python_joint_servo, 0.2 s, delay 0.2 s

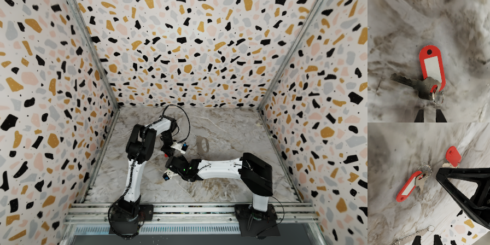R joints 69 110 70 -20 36 -68, 246 74 75, 69 17 -70, 53 54 65, 12. L joints -23 128 95 -77 17 86, 298 127 27, -41 -16 -90, -89 30 35, 12. Camera -144 77 874, 64 -3 -76, -1 -100 3
right.servo_j([1.212, 1.919, 1.222, -0.352, 0.628, -1.178])
right.gripper.move(0.012)
left.servo_j([-0.400, 2.240, 1.663, -1.337, 0.301, 1.509])
left.gripper.move(0.012)

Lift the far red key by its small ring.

right.gripper.move(0.013)
left.servo_j([-0.342, 2.234, 1.631, -1.332, 0.419, 1.418])
left.gripper.move(0.010)
